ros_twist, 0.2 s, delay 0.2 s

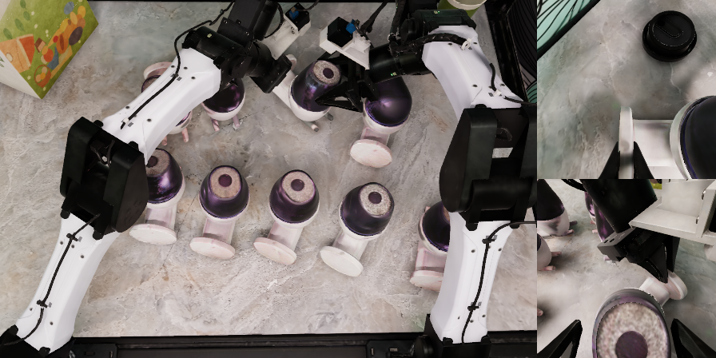R 468 -143 114, 6 83 -56, 99 -11 -5, 84. L 531 -68 70, 44 -46 -77, -77 -63 -6, 12. Camera -1 -21 828, 37 -3 -93, -1 -100 2

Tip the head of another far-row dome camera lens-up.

right_twist: {linear: {x: 0.000, y: 0.000, z: 0.000}, angular: {x: 0.00, y: -0.01, z: 0.01}}
right_gripper: {position: 0.084}
left_twist: {linear: {x: 0.000, y: 0.000, z: 0.000}, angular: {x: 0.00, y: 0.00, z: 0.00}}
left_gripper: {position: 0.000}
